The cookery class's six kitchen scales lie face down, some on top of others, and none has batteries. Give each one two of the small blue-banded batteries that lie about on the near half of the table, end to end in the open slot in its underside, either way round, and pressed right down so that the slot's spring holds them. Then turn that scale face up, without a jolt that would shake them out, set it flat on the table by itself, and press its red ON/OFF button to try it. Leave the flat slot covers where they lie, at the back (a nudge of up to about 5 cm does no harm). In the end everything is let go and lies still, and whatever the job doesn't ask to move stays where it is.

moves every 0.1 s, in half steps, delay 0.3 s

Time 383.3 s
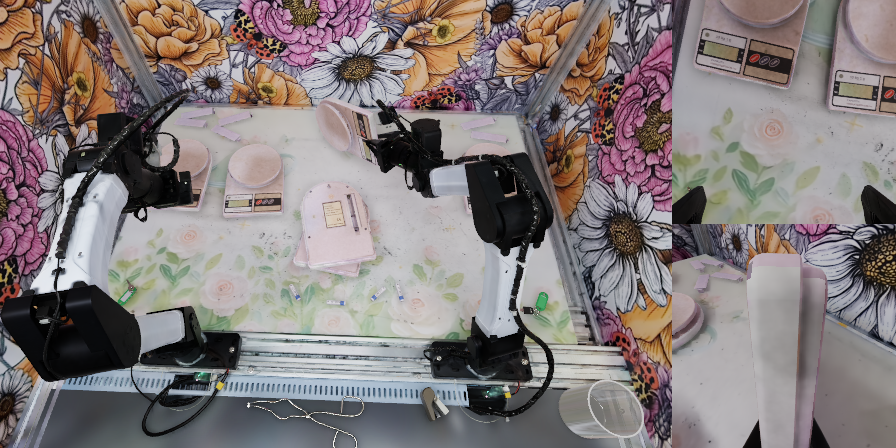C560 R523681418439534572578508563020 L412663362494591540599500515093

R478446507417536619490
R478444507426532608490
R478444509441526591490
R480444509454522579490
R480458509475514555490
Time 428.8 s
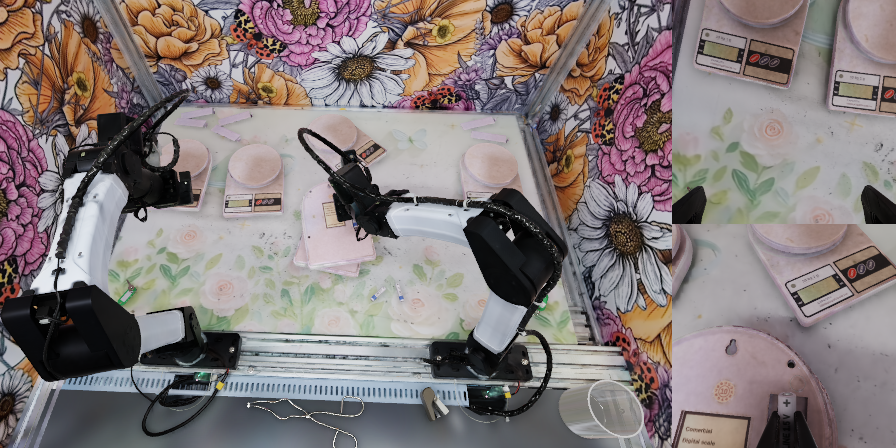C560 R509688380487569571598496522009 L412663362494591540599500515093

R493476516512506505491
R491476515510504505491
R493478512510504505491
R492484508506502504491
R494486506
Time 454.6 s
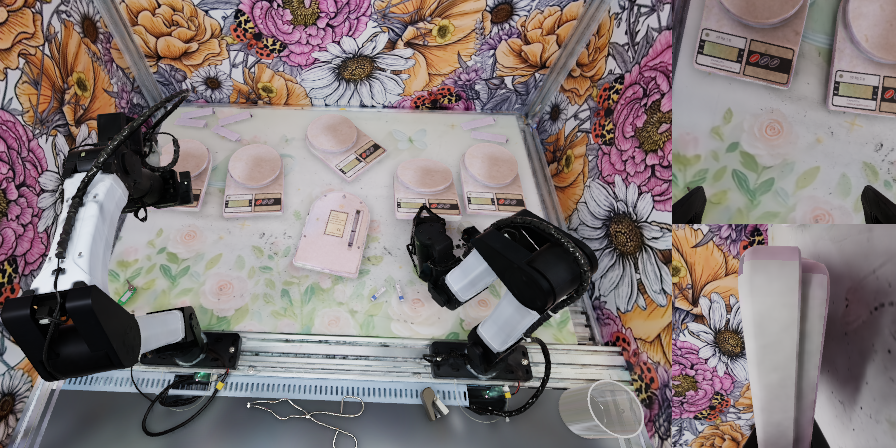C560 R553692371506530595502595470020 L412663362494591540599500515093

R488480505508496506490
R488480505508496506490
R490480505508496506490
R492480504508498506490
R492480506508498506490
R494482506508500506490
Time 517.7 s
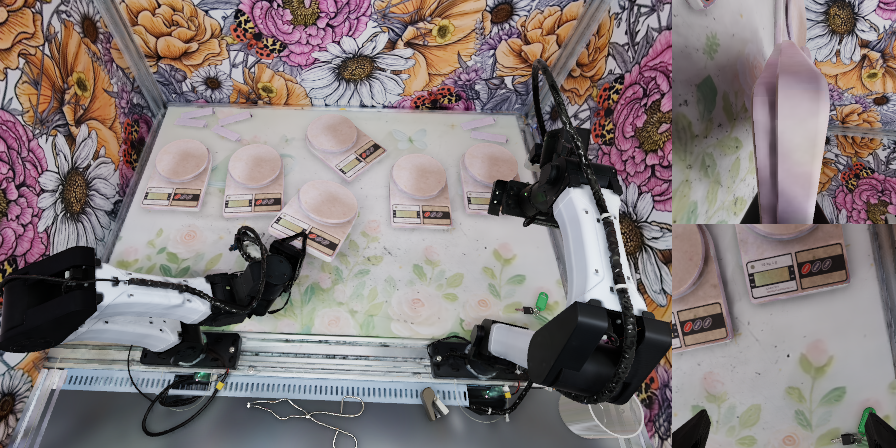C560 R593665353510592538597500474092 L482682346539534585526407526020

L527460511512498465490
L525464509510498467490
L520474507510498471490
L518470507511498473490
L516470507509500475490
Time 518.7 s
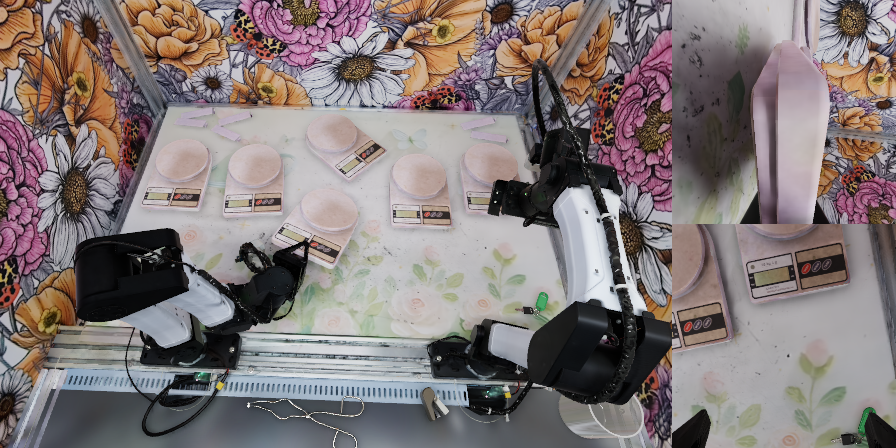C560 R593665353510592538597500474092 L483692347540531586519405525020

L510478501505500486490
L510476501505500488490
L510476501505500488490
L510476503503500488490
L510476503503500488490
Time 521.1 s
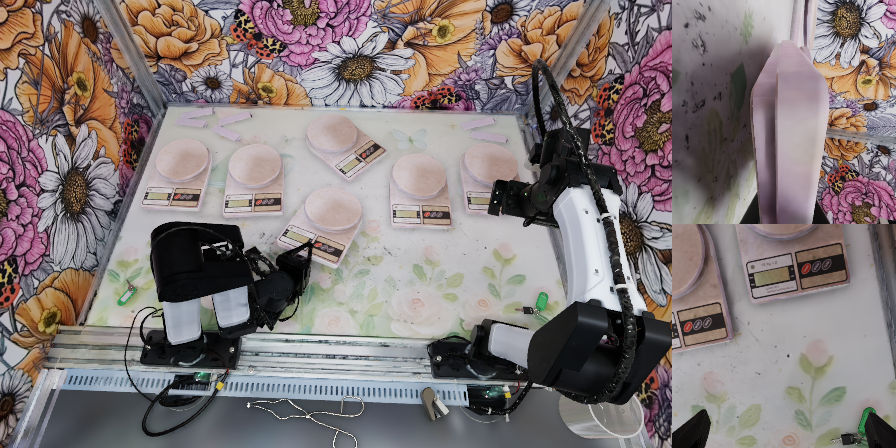C560 R593665353510592538597500474092 L485695348542525587510403522025

L498540508481504521517
L500538506483504519524
L502536506485504515516
L502534504485504513508
L500530500487504513515
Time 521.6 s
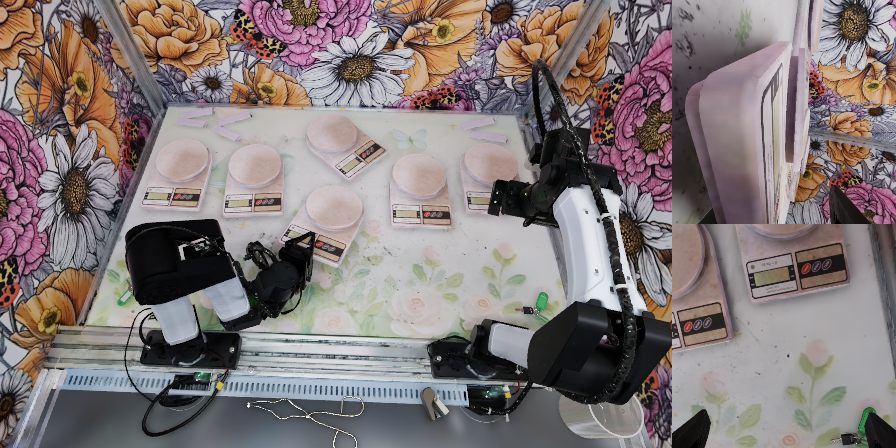C560 R593665353510592538597500474092 L487695352541529586511404527061

L498528498489504513515
L498528496491504513517
L496532494491504513509
L496530494491504513505
L496530494491504513500
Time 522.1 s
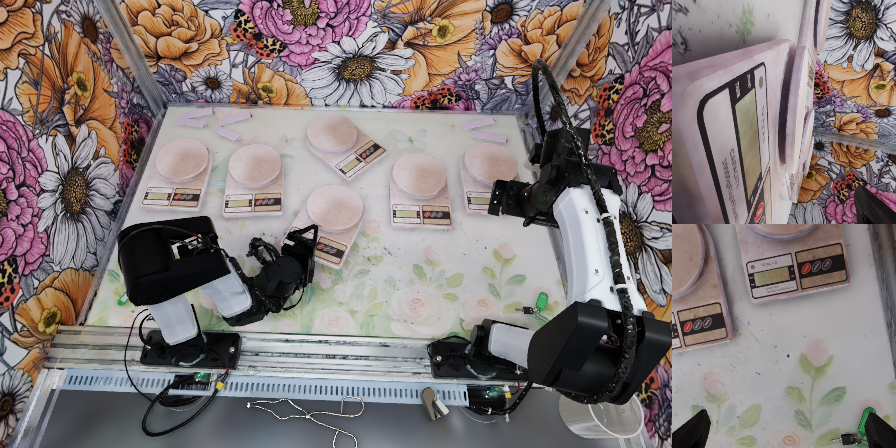C560 R593665353510592538597500474092 L488695353542531585511405530086

L494528494493502512500
L494524496495502510500
L496518496496500508500
L496512498498500506500
L496510498
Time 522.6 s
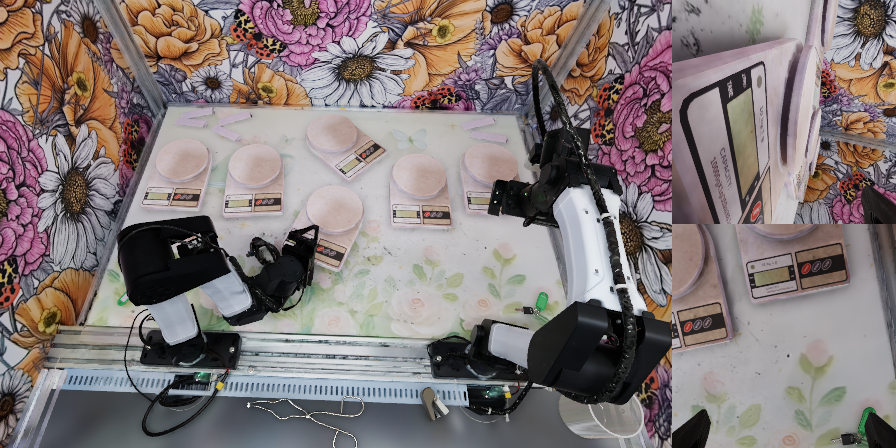C560 R593665353510592538597500474092 L487697352542535584514406532092

L498504500
hold
hold
L496504494
L493504488
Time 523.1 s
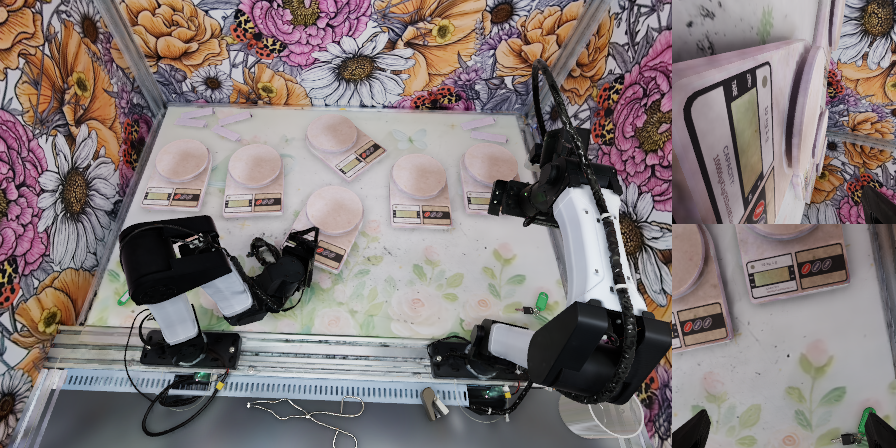C560 R593665353510592538597500474092 L487699352541537583516407533092

L487506481
L480510473498498504500
L474514467496498506500
L468520466495498510500
L458530464489498519500
L452540463485496527500
L464516470481496519500
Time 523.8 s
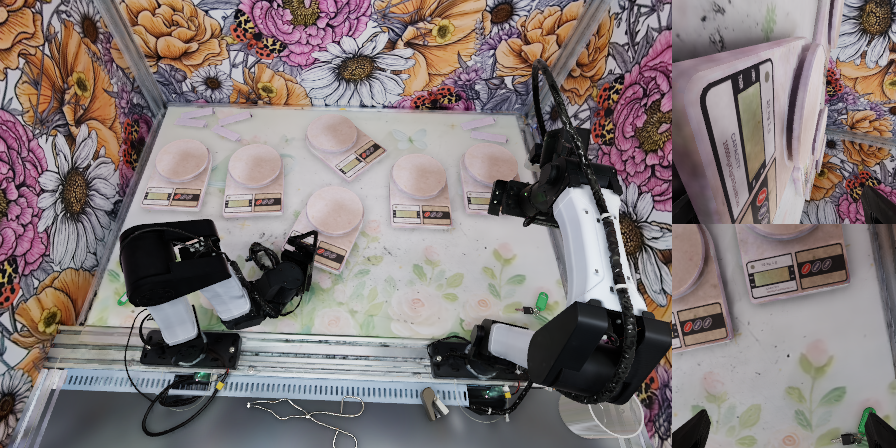C560 R593665353510592538597500474092 L486699349542536584516407532093

L477492477479498511500
L483490485481508519490
L489502489486522531490
L487522487487534545484
L485522487489540551489
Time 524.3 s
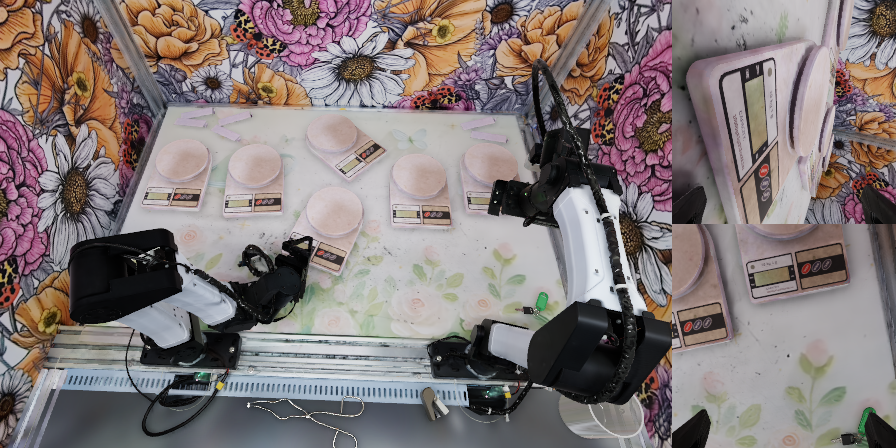C560 R593665353510592538597500474092 L484695344541542581518409538090

L497504486493546548484
L505494488495550546490
L507496490493550548484
L505500490493550548489
L507500490493552548484
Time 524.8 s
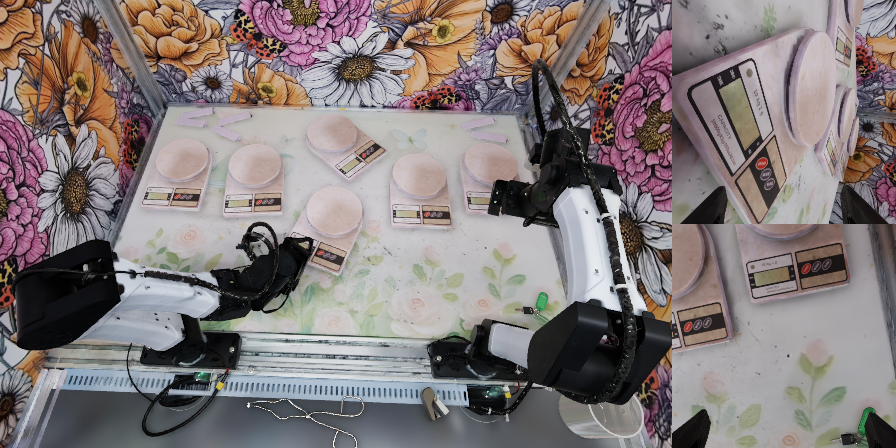C560 R593665353510592538597500474092 L483693345545553572540416537065

L507500490493552546490
L510500491494552544485
L512504493494552544489
L512512493492550544484
L512512495492550544489
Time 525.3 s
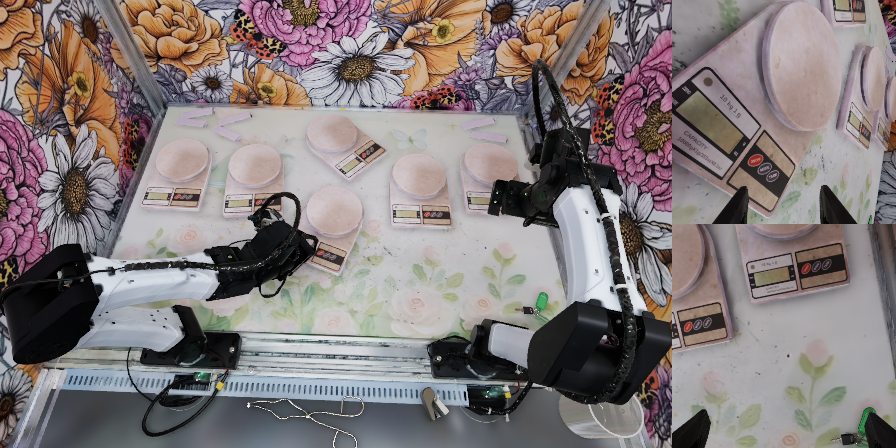C560 R593665353510592538597500474092 L486688347547567558570432522038

L510512497494550542484
L508512500494550542489
L506518498494548540489
L506520498494548540494
L502524494494548540494
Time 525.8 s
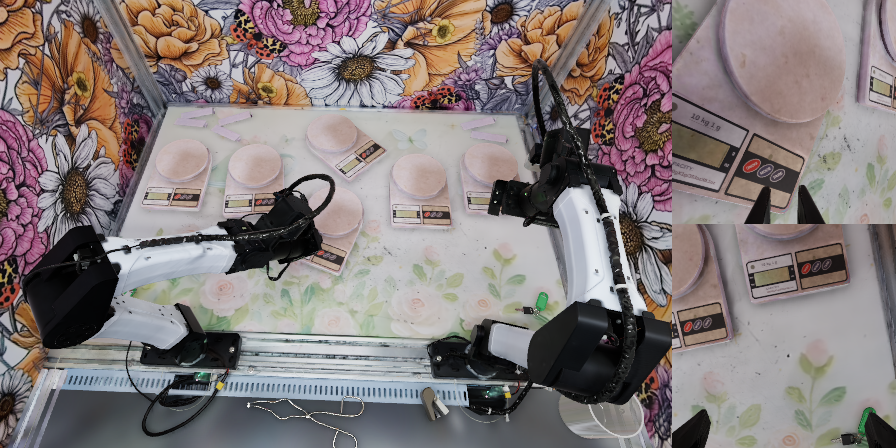C560 R593665353510592538597500474092 L490689350543578545586450504014

L498528492494548540500
L491528488494544538500
L487526487494540534500
L485522487494534530500
L487518489496536530500
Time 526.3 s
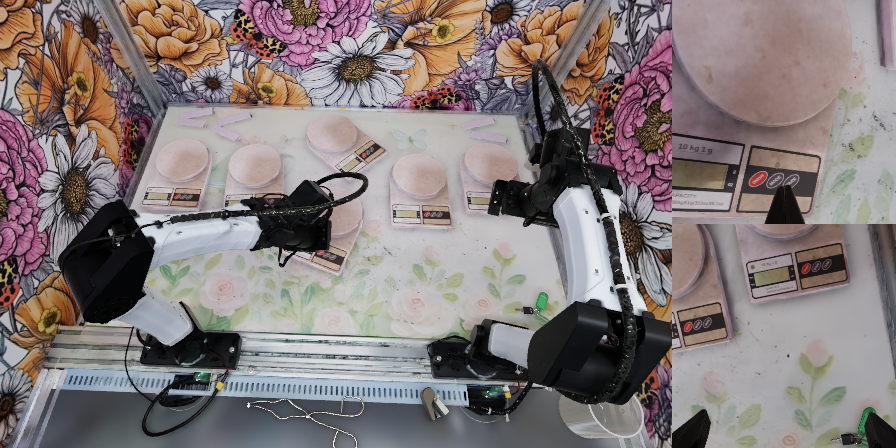C560 R593665353510592538597500474092 L493693352533589532594473477000

L487518489494538534500
L487516489494542536500
L485514489494544540500
L483508487496532530500
L481504489497520522500
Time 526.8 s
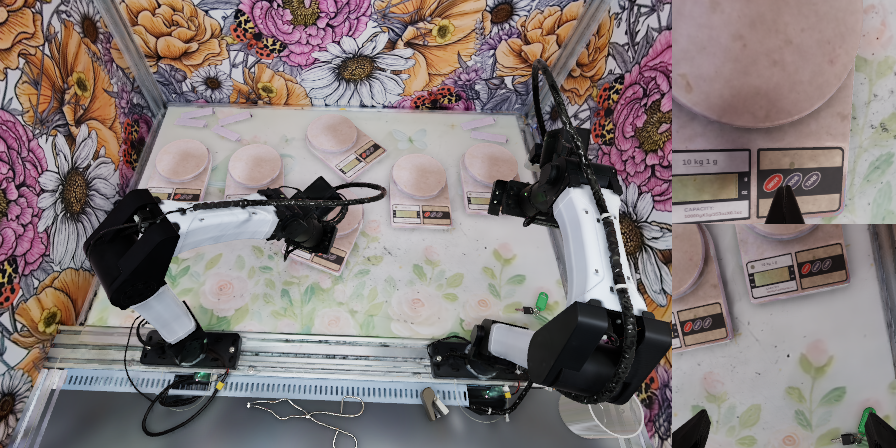C560 R593665353510592538597500474092 L493696352524594525591487460000

L481502485499512514500
L487502489499508510500
L489500491498504508500
L492500492498504506500
L494498494
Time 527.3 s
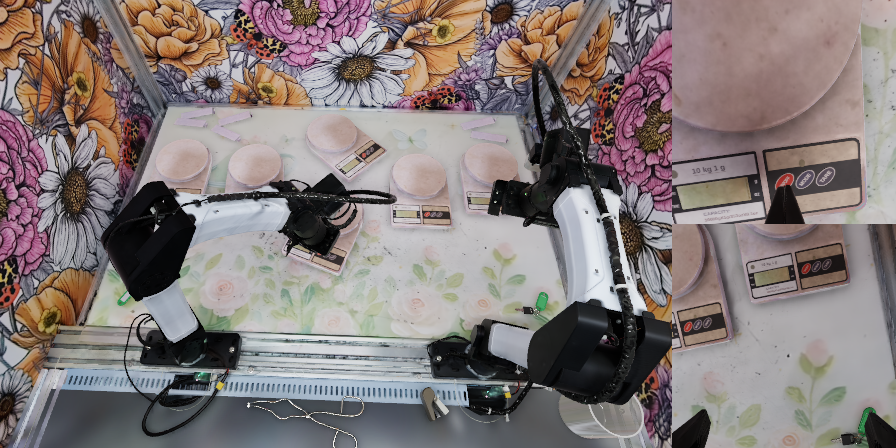C560 R593665353510592538597500474092 L492697352516597521585497448000

L496498496
hold
hold
hold
hold
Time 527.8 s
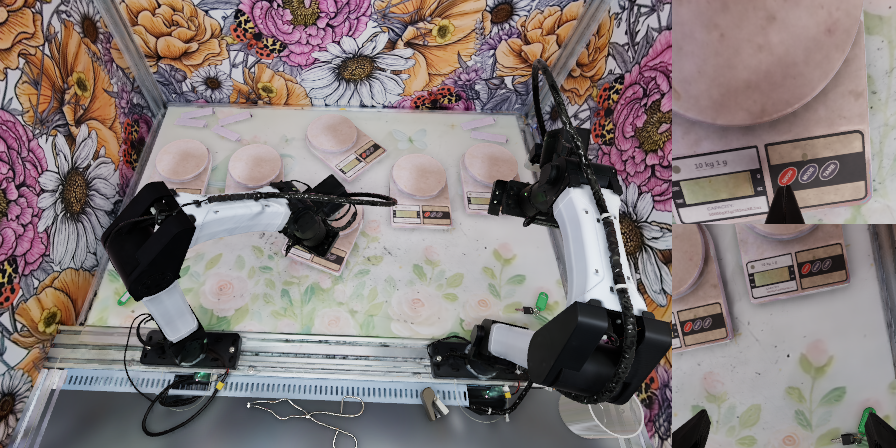C560 R593665353510592538597500474092 L491698351514597520584499446000

L502498502
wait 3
L502506500
L504514500
L502524498
L502530498
L498532498
L494536494
L494536494
L494534494
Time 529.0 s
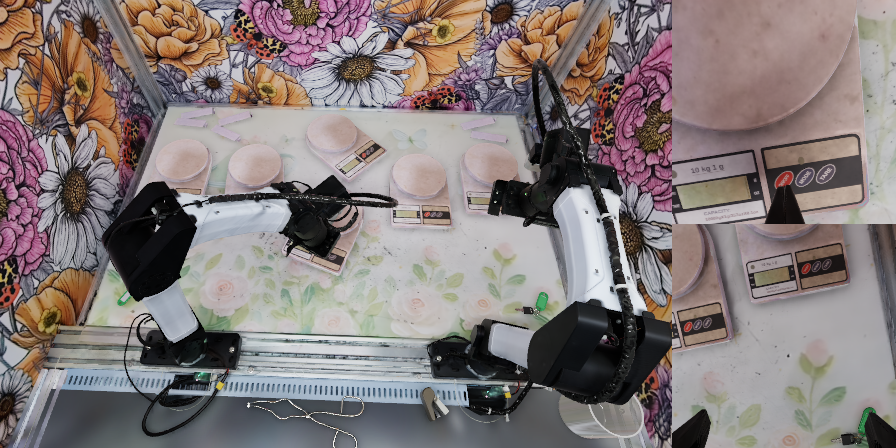C560 R593665353510592538597500474092 L492698351515597521584499445000

L494532494
L492532492
L489532491496498506500
L489530491496498506500
L489526491496498504500
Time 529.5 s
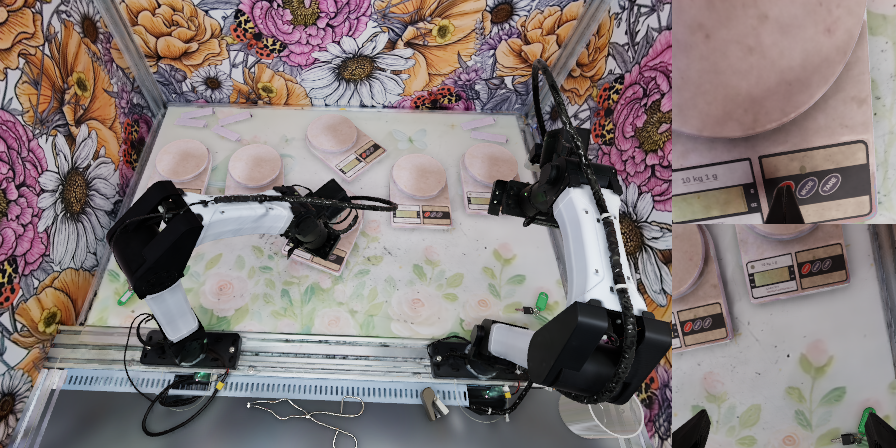C560 R593665353510592538597500474092 L492701351515597521584499445000

L490522493
L490520493
L492520494
L492518494
L492516494
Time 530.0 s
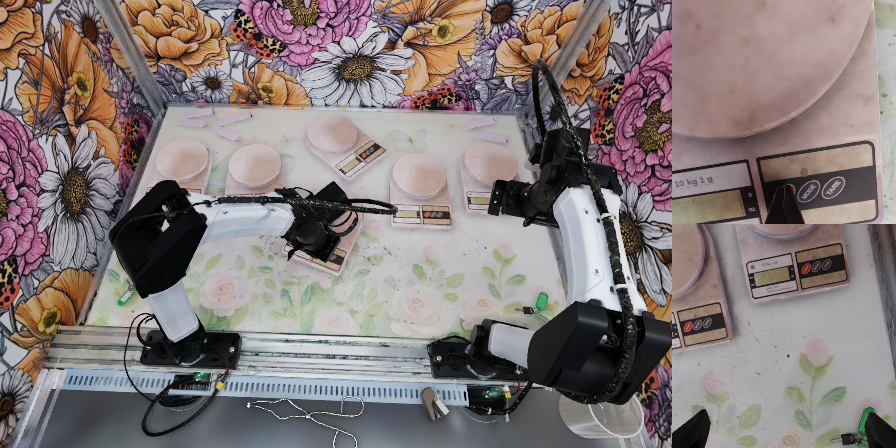C560 R593665353510592538597500474092 L492702351514597520584500445000

L494512496
L496510496
L496508496
L496508496
L498488498
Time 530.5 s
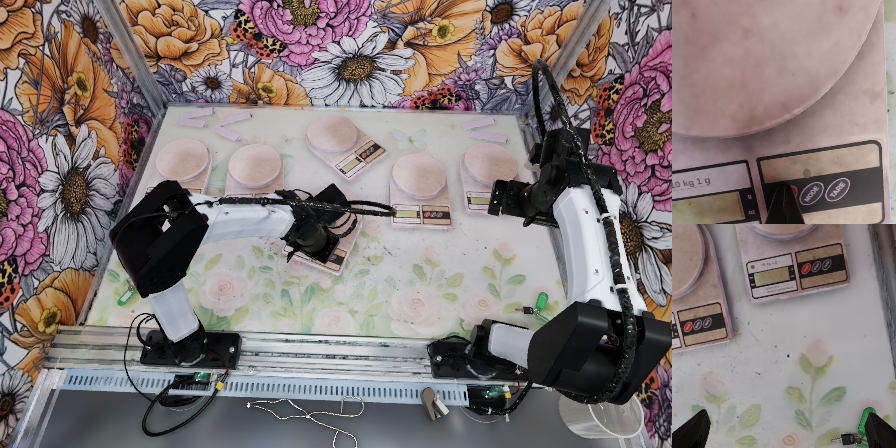C560 R593665353510592538597500474092 L491703351514597520584500445000

L502466500500500500500
L502442500
L506420504
L502388500502500498525
L494366492504500496525
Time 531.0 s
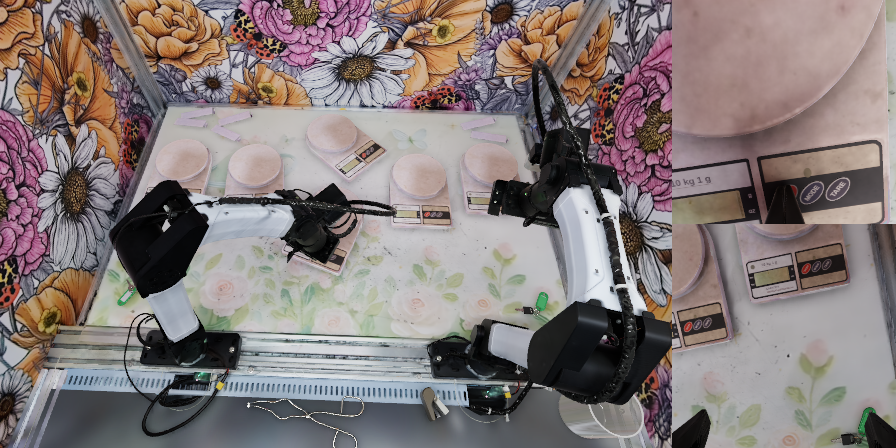C560 R593665353510592538597500474092 L491703350513597520584500446000

L479356479504500496540
L464360468502500498526
L454378459500502502539
L447392455500502502526
L450414459500502502531
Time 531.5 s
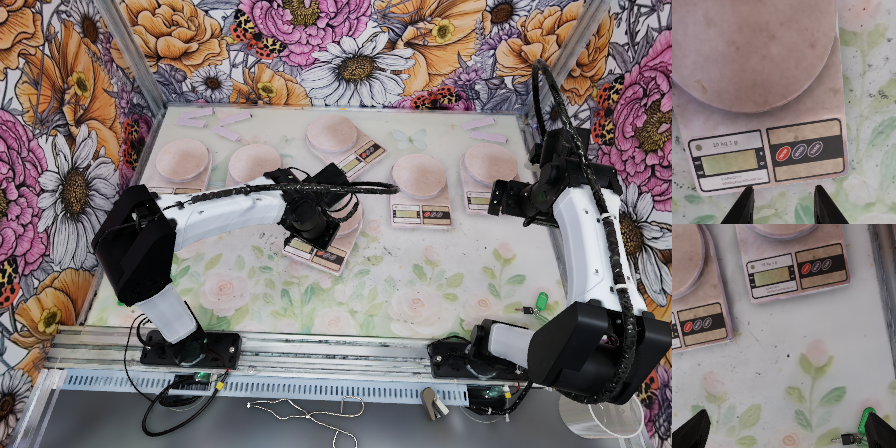C560 R593665353510592538597500474092 L491686350514597521584499446042

L454428463500500502519
L471446476502500500510
L483460485
L492466492
L498466496504502496500
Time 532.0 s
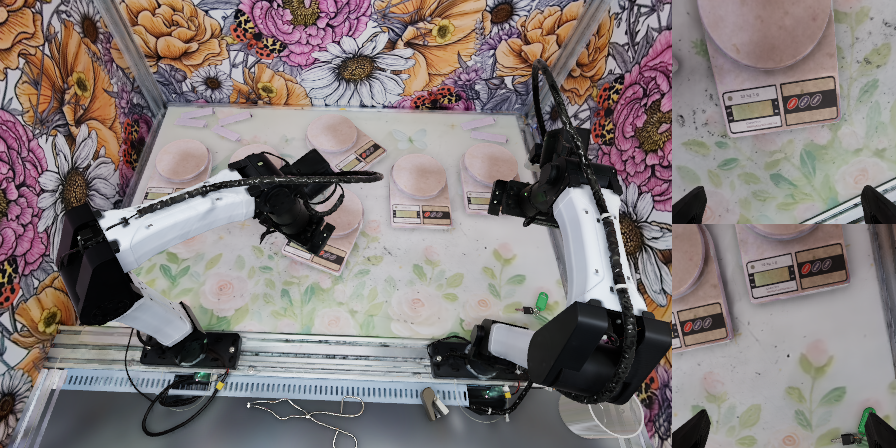C560 R593665353510592538597500474092 L483672344513597519584500446092

L498466498506502496500
L500466500506502494500
L500470500506502494500
L500480500
L500492500
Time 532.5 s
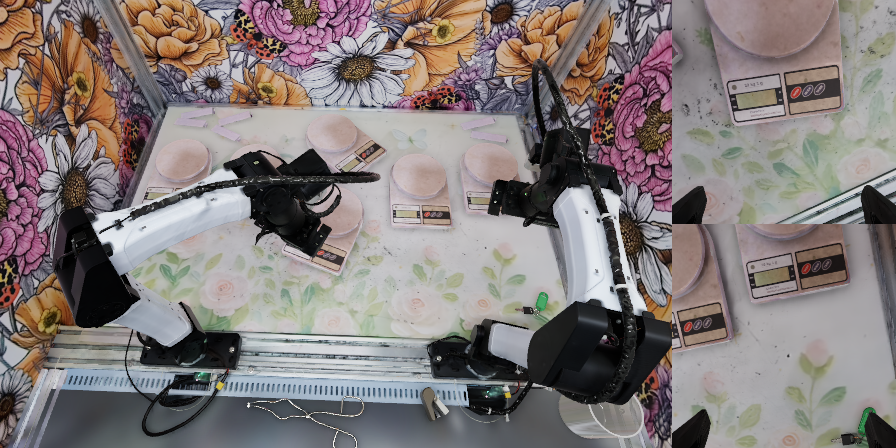C560 R593665353510592538597500474092 L482670342512598519584500446092

hold
hold
hold
hold
hold
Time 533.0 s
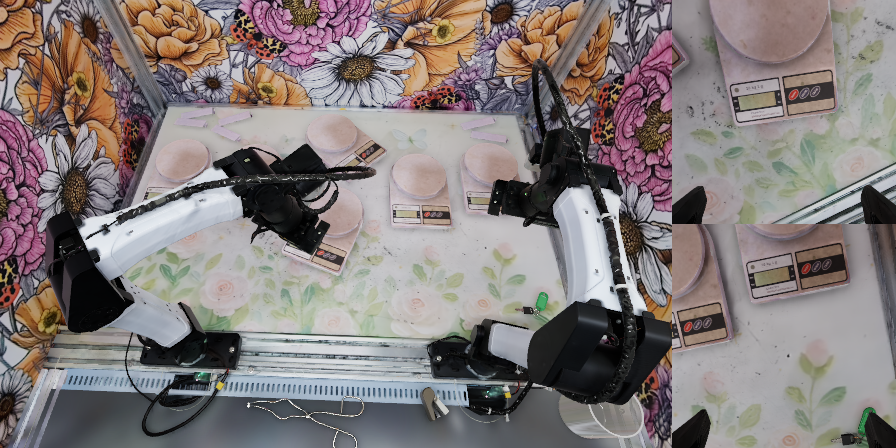C560 R593665353510592538597500474092 L482667342514597521584499446092

hold
hold
hold
hold
hold
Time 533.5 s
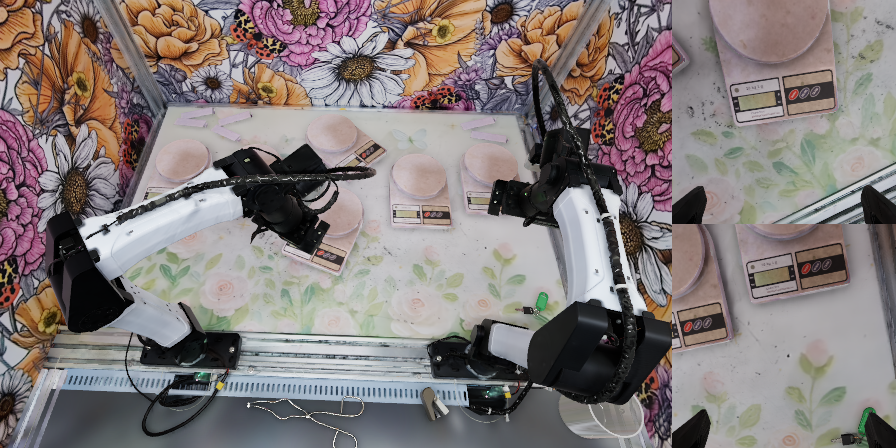C560 R593665353510592538597500474092 L482667342514597521584499446092

hold
hold
hold
hold
hold
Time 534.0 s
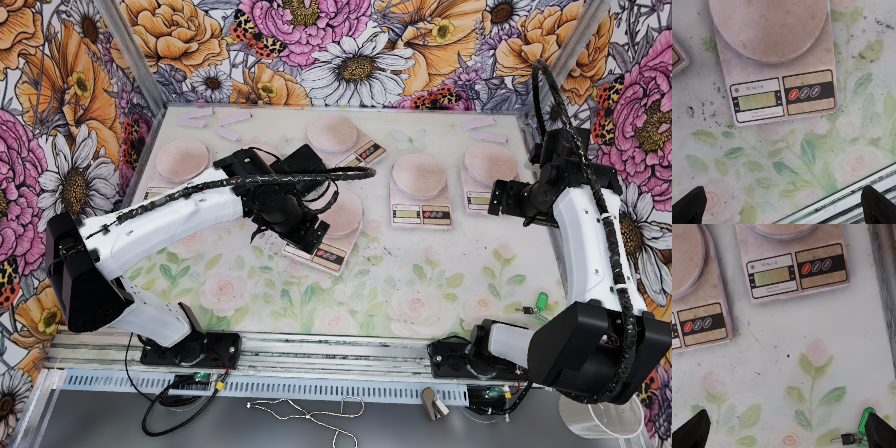C560 R593665353510592538597500474092 L482667342514597521584499446092

done
